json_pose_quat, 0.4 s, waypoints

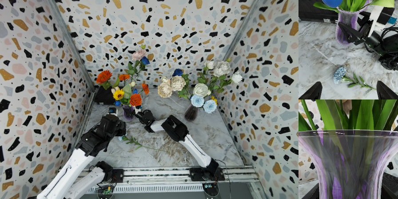R 431 202 148, 54 78 33, 82 -57 0, 75. L 219 224 242, 72 -12 -68, -6 -99 11, 73. Camera -130 61 881, 64 -2 -76, -2 -100 1
{"right": {"position": [0.431, 0.202, 0.148], "rotation": [0.378, -0.513, -0.269, -0.722], "gripper": 0.075}, "left": {"position": [0.219, 0.224, 0.242], "rotation": [0.063, 0.916, -0.007, 0.395], "gripper": 0.073}}

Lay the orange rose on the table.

{"right": {"position": [0.431, 0.202, 0.147], "rotation": [0.378, -0.514, -0.269, -0.722], "gripper": 0.069}, "left": {"position": [0.240, 0.205, 0.280], "rotation": [0.027, 0.826, -0.109, 0.552]}}
